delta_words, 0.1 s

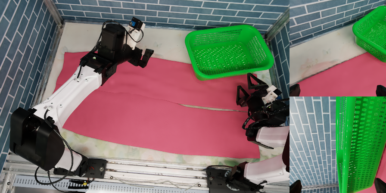R 428 697 351, -16 11 98, 4 99 -10, 94. L -6 590 447, 54 52 66, 80 -7 -60, 94. Camera 824, 1 93 38, 100 -1 0

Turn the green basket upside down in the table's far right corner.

R right 2 down 7 near 5 tipleft 1 open 1 L tipaway 0
